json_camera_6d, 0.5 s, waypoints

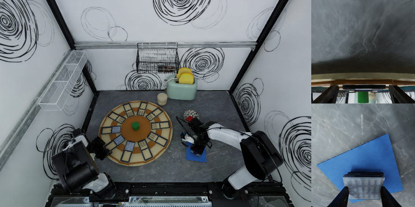R 251 279 872, 0 64 77, 54 -65 54, 51. L -298 275 875, 36 30 88, -68 -56 47, 74. Camera 885, 0 -64 -77
{"right": {"position": [0.251, 0.279, 0.872], "rotation": [-0.841, -0.412, 0.349, 0.540, -0.646, 0.539], "gripper": 0.051}, "left": {"position": [-0.298, 0.275, 0.875], "rotation": [-0.640, 0.768, -0.001, -0.678, -0.564, 0.470], "gripper": 0.074}}

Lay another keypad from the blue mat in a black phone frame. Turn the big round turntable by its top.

{"right": {"position": [0.251, 0.259, 0.847], "rotation": [-0.838, -0.415, 0.354, 0.545, -0.646, 0.534], "gripper": 0.046}, "left": {"position": [-0.330, 0.241, 0.910], "rotation": [-0.771, 0.628, 0.112, -0.466, -0.674, 0.573], "gripper": 0.075}}
